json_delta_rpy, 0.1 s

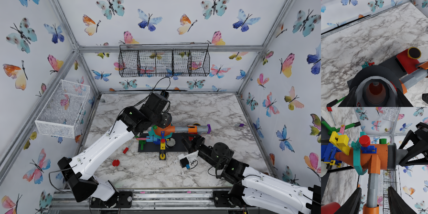R 218 -53 238, 69 72 -13, 12 6 99, 46. L 301 49 309, 62 -34 -71, -48 -88 0, 52. Camera -114 60 881, 63 0 -77, -1 -100 0

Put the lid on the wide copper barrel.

{"left": {"grip": 0.43}}
